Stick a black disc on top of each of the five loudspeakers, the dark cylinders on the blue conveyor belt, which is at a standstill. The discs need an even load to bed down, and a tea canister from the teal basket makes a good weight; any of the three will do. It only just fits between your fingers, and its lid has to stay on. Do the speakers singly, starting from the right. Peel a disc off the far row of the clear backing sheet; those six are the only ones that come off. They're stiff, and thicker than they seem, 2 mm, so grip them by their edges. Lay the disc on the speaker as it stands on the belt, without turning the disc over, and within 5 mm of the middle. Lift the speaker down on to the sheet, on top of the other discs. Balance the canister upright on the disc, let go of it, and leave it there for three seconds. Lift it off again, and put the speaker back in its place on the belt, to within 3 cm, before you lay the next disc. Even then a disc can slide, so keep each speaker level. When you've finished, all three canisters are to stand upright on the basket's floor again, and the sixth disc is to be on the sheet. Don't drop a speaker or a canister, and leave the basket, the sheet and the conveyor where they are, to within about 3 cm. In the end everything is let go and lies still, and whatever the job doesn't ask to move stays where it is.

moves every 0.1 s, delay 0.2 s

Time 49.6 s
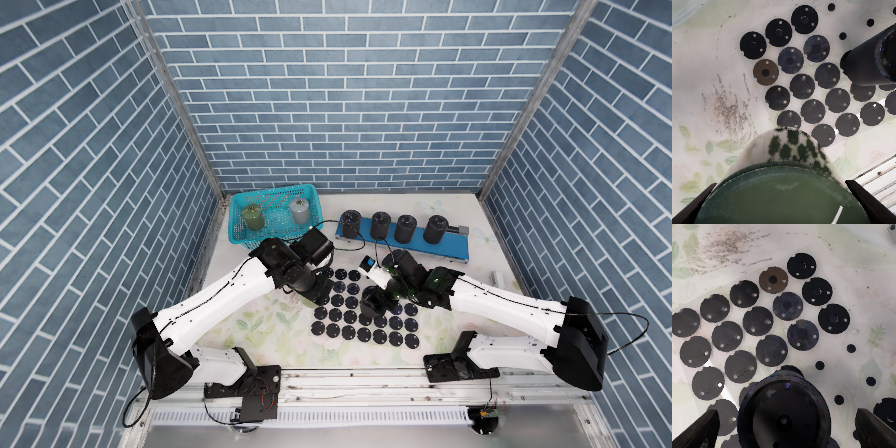C551 R525693335451581533557500582086 L482674329516595526585500447077

hold
R500507498
R500514497
R501523497
R504530496
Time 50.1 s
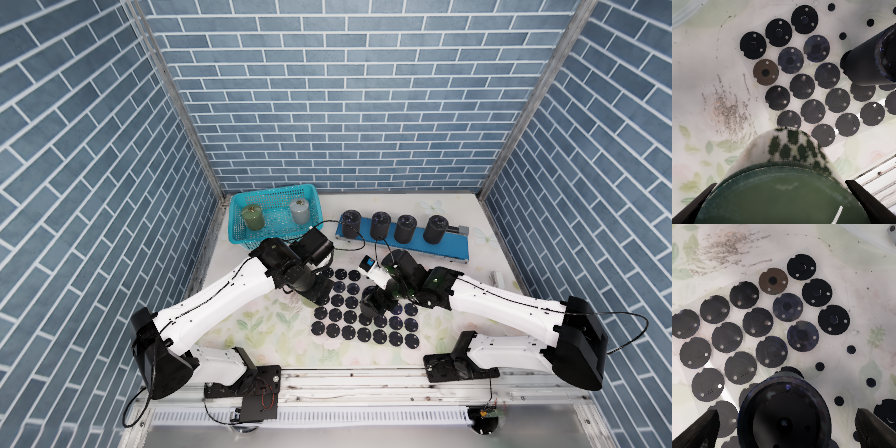C551 R524693335450580534556500583086 L482674329516595526585500447077

R503528497
R502521499
R500512500
R501508500
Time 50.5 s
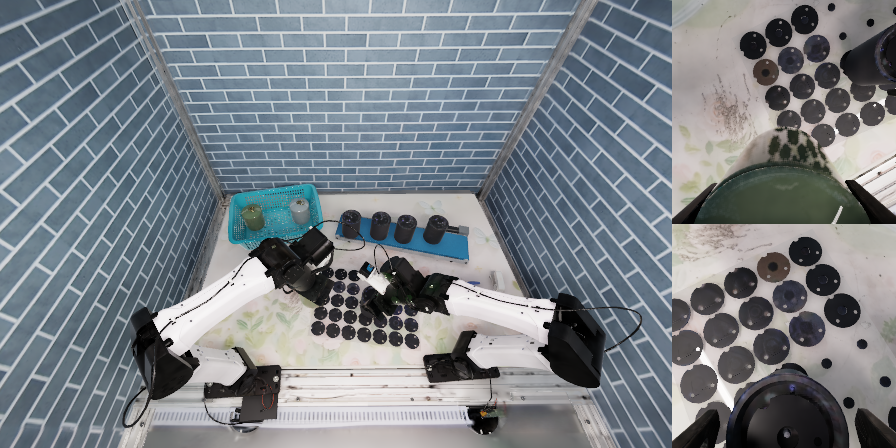C551 R525701334452581533556500583086 L482674329516595526585500447077

R502506499
R503507498
R504508497
R505508497
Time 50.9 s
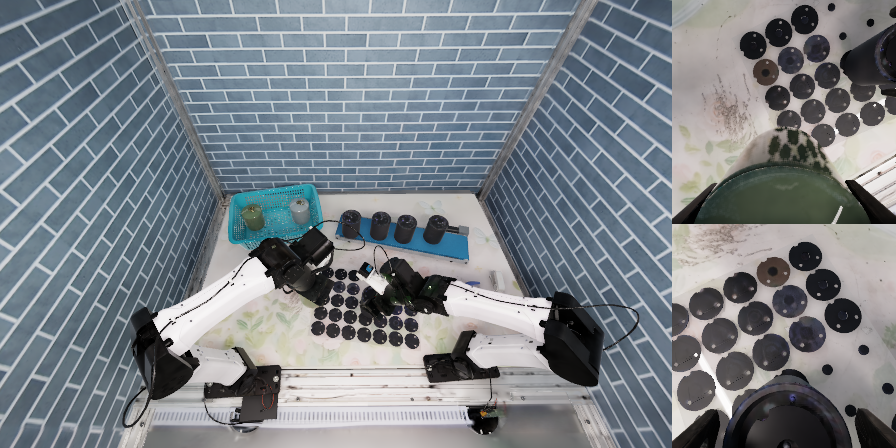C551 R524700335450580534557500583086 L482674329516595526585500447077

R504507497499500498471
R503505498499500499471
R502502499500500499485
R501502499500500500489
